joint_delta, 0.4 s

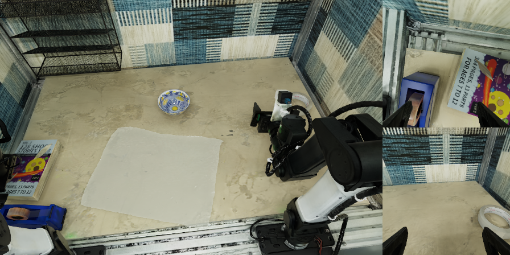R joints 1 89 11 72 7 2, 365 -322 123, 99 -12 -12, -12 -99 -2, 92. L joints 29 76 56 -65 -18 -68, 176 459 111, -9 32 -94, 99 13 -5, 81. Camera -136 -15 718, 60 -6 -80, -11 -99 -1

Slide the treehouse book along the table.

L494602568546437404502
